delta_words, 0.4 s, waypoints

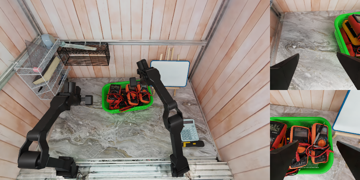R 53 680 609, -9 84 54, 99 1 15, 85. L -353 723 499, -2 80 61, 100 1 1, 85. Camera 907, 0 78 63, 100 0 0

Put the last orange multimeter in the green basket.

R right 3 up 8 near 4 tipaway 1 tipright 1 open 1 L right 0 open 1
